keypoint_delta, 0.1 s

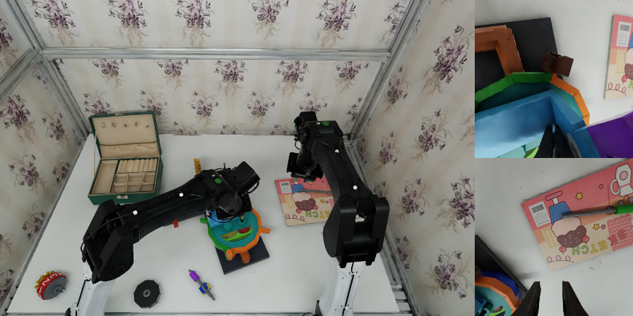R 209 702 516, 3 99 16, 97 1 -24, 22. L 17 760 432, 23 93 30, 95 -28 14, 1. Camera 867, 1 76 65, 100 -2 0

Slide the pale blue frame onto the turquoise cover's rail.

R500500500496500501504500499 L510487502521489508514495509
